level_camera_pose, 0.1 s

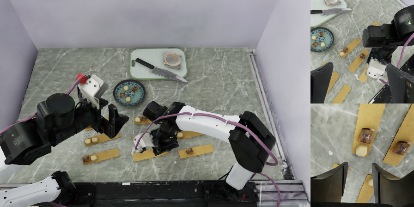R 62 897 353, -22 97 -13, -46 1 89, 40. L -101 604 345, 66 32 68, 74 -14 -65, 88. Camera 955, 2 85 52, 100 -3 0
R516724338478597487454501589040 L475651336566532568574486435088

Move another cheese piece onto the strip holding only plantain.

R515727338479597488455501589040 L475651336566532568574487435088
